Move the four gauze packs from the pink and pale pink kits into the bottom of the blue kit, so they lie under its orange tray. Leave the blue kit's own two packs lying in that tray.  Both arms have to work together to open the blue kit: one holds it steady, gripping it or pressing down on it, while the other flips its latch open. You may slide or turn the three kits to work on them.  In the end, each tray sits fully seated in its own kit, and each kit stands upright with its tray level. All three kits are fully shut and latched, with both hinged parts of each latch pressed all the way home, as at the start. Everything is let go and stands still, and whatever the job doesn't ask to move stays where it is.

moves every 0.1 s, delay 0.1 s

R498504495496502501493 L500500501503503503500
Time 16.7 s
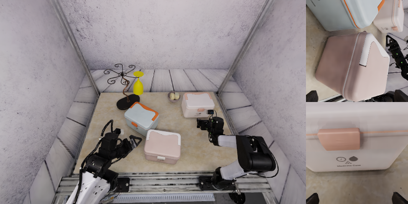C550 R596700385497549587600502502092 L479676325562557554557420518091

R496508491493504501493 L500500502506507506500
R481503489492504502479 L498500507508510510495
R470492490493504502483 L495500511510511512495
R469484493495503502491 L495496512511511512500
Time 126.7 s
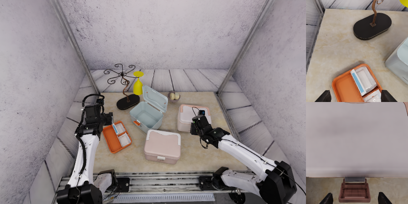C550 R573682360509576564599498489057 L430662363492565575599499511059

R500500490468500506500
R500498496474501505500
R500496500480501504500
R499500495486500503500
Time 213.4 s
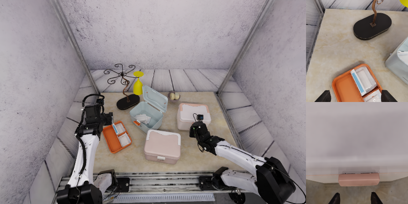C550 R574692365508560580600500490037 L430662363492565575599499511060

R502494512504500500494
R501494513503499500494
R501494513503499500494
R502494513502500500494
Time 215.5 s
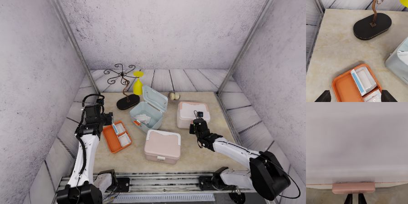C550 R575692370509559581600499490009 L430662363492565575599499511060

R503485480497502498516
R501480481498501499514
R500483482499501499506
R503497485496501498500
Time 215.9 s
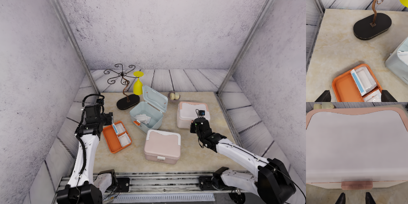C550 R573682368506555583600502491029 L430662363492565575599499511060

R505507487495502497500
R506511489494502497500
R506510490495502497500
R505509491496502498500
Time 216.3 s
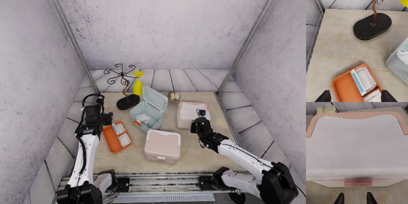C550 R573682367506556583600502492029 L430662363492565575599499511060

R505508491496502498500
R504507493497502498500
R504506494497501498500
R503505496
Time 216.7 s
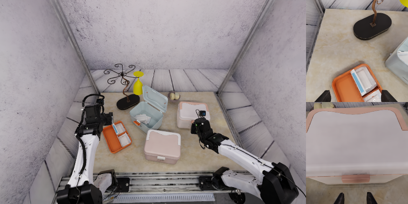C550 R574683365508558581600500490029 L430662363492565575599499511060

R502503498
R501502499
hold
hold
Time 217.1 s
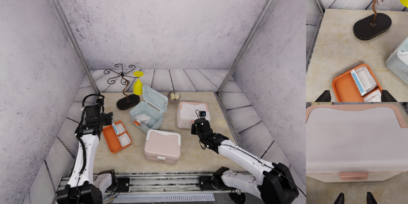C550 R574683364509558581599499490029 L430662363492565575599499511060

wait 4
R499499492497499498516 L501502494499498500500
R499496484494499496516 L502505489498496500500
R503482485495497498525 L512508478497496500500
R508467491497497500517 L521511469497496500500
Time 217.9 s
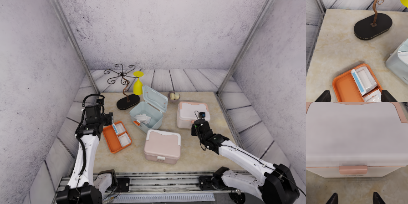C550 R574684361509562578600496492053 L431662361491565575599500512060

R510460497500496502509 L524512466497496500500
R518468502499495502500 L524512466497497500500
R525478505496493501500 L523513467497497500500
R530483508495493501500 L525514467497497500500
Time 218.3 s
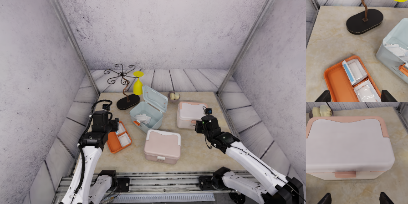C550 R583672362509560579599499489061 L443663352494564576600500508060

R517484508497491501500 L517513474497496501500
R514483509498489501500 L516512475497496501500
R517483510498488501500 L516512475498496501500
R526480512498490502500 L523512471498498501500
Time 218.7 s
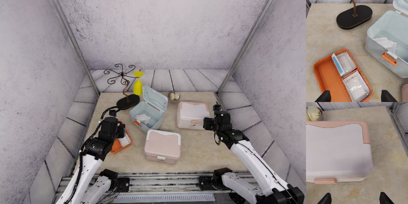C550 R594668364509563577599499490061 L454664344498564577600499504060

R518484511498490501500 L515512476498497502500
R510488509498489501500 L512511477499495502500
R507490508498490501500 L512511476499494502500
R512488509498493502500 L519513472499496502500
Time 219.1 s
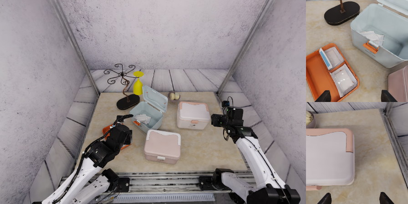C550 R603665367507565576600499491061 L465665337504563577600498497060

R509488508499494502500 L510511479499494502500
R501491507500494501500 L508510481500493503500
R494495504501493501500 L510507481500493503500
R493496504501494501500 L519505476501496502500
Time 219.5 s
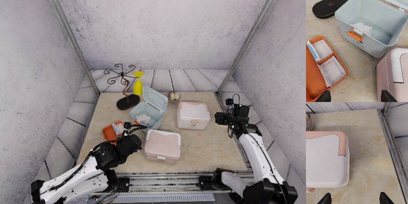C550 R606663368507566575600499493061 L476670327507566575600499492060

R494495504501495502500 L511501483502495501500
R494496504501496502500 L510499484503494501500
R495496504501496502500 L512499482503494501500
R496496504501497501500 L520498477503497501500
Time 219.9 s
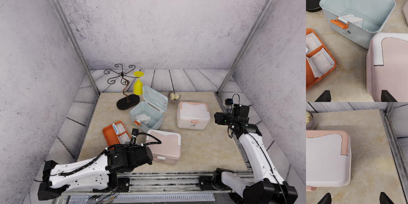C550 R606663368504566575600500495061 L483671321509567574600498490060

R498496503 L513500484503497501500
R499496502 L511500485503496501500
R500498501 L514499484503497501500
L522499479503499502500
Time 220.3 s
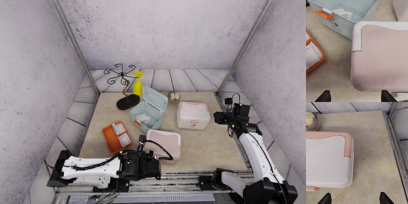C550 R605662369502565576600500497061 L493673313510567573599497488060

L516500484503499502500
L515503486501498503500
L514501487499498503500
L517502486498499504500
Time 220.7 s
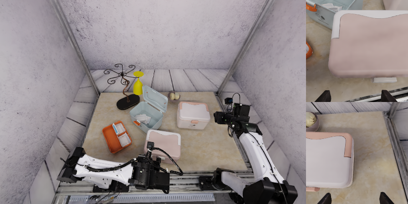C550 R605662369502565576600500497061 L503675307512569572599497487060

L514505486497500505500
L508505488497500505500
L505505491497500505500
L503504493497500505500
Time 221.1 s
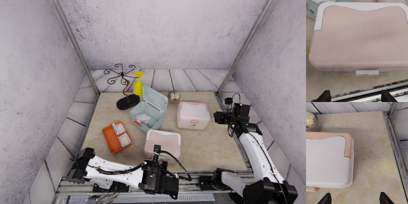C550 R605662369502565576600500497061 L509676303512571569599497486060

L502504494498499505500
L502503495498500504500
L501503495499500505500
L501503496499500505500
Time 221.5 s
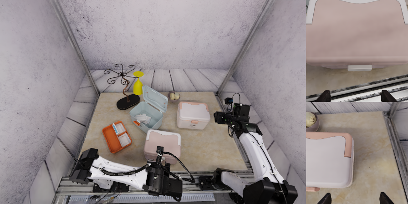C550 R605662369502565576600500497061 L511677301512573567599497486060

L502502495499500505500
L499502497500500505500
L497501498500500504500
L495501500501499504500
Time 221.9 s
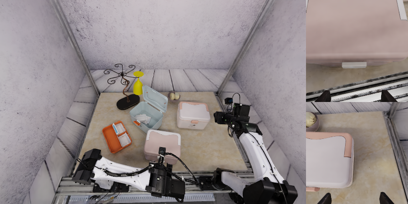C550 R605662369502565576600500497061 L513678300512574566599497486060

L494500500501499504500
L494500501501499504500
L494500501501500504500
L494500501501500505500
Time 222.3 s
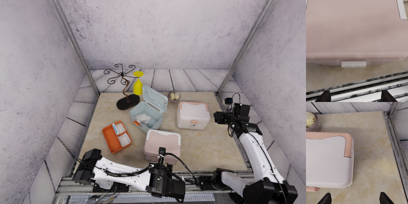C550 R605662369502565576600500497061 L513678300512575566599497486060

L495500501501500504500
L496500501501500503500
L497500500
hold
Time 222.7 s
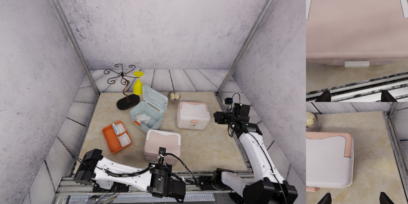C550 R605662369502565576600500497061 L512678300509575566599500486060

hold
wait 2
L503504501498501499500
L506508502496502499500
L508519508491501500500
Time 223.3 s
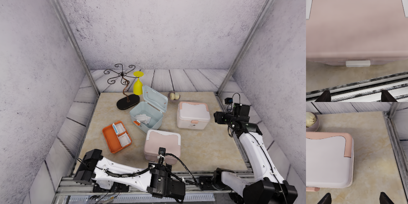C550 R605662369502565576600500497061 L513678300510575565599500486060

L508528513489501501500
L505527511490501502500
L507525508492503501500
L508522507494503500500
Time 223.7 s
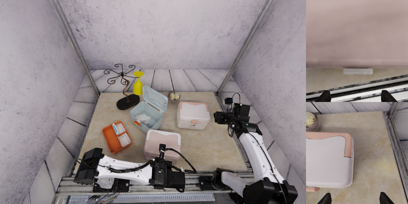C550 R605662369502565576600500497061 L513684304508580559599499487060

L506523509495502500500
L505520508496502501500
L504517506497502500500
L504514505
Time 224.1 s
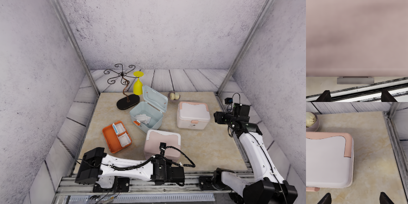C550 R605662369502565576600500497061 L514689307508582556599499488060

L502514505
L502513505
L500513506499501501500
L499513506
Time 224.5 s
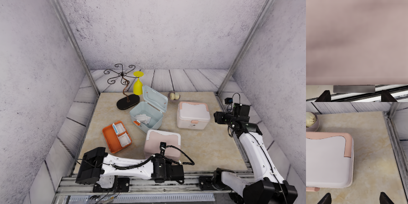C550 R605662369502565576600500497061 L514691308508582556599499487060

L498511504499501502500
L499509502
L500508501
L500507501499501501495
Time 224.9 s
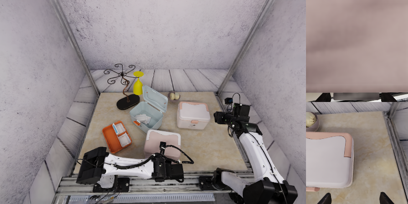C550 R605662369502565576600500497061 L514692309507582556599500488060

L500506501499501501495
L500506501499501501493
L499506501499500501493
L499504501499500500493
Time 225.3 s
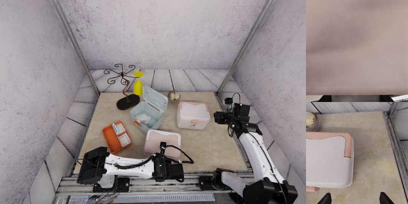C550 R605662369502565576600500497061 L514694309507583556599501487051

L500502500500500500493
L500500500500500500493
L501499500500500500493
L499499500500500500493
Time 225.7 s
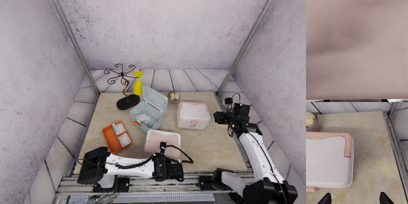C550 R605662369502565576600500497061 L514694309507583555599500487043

L499499500500500500495
L499499500500500500495
L499499500500500500507
hold
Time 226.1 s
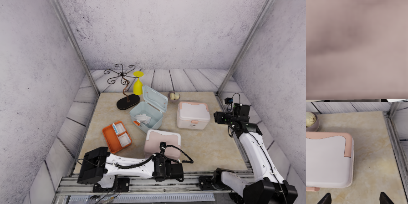C550 R605662369502565576600500497061 L514694309507583555599500487043

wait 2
L504499500500504500500
L509499500500508500500
L516499501500514500500
L523499502500519500500
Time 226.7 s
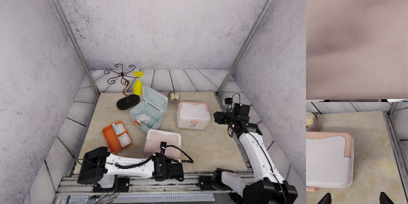C550 R605662369502565576600500497061 L515694310508583555599501484043

L525500503500523500500
L526500503500525499500
L523499504500526499500
L521499504500526499500
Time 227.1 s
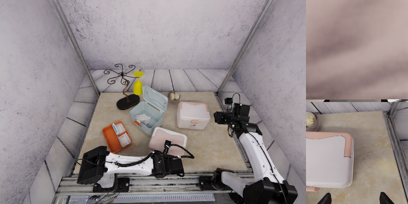C550 R605662369502565576600500497061 L520694313517583553594502467043

L519499504499527499500
L518499504499527499500
L515499505500527499500
L512499506500527499500
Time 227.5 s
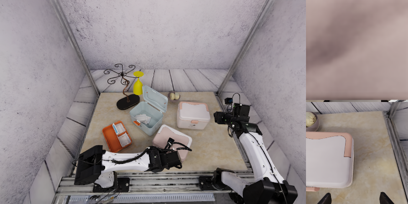C550 R605662369502565576600500497061 L522694317527584548586501449043

L508500507500526499500
L505500507500523499500
L503500506500520499500
L504500502501515499500
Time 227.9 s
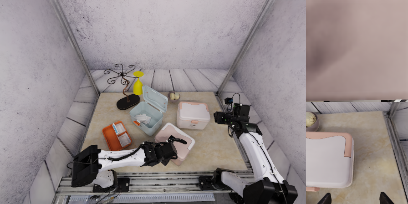C550 R605662369502565576600500497061 L522694321536584541575500434043

L503500502501511499500
L501500502501509500500
L499500503500507500500
L498500504500506500500
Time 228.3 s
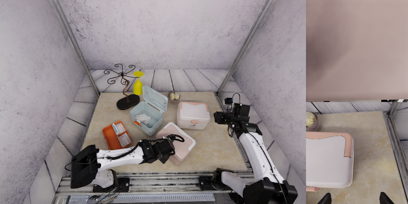C550 R605662369502565576600500497061 L522694322538584538571500429043

L497500504501504500500
L498500503501503499500
hold
hold
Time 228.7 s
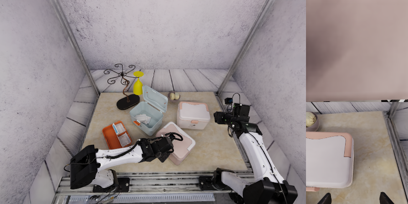C550 R605662369502565576600500497061 L521694323539584537569500427043

hold
hold
L495504497497501504500
L489507492494502508500
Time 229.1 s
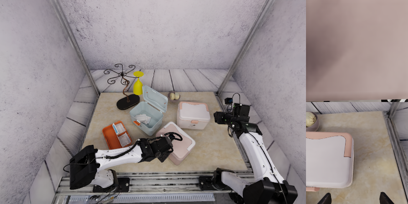C550 R605662369502565576600500497061 L521694323540584537568500427043

L486506490488501515500
L485505488483501520500
L484504487480500524500
L482502485480500525500
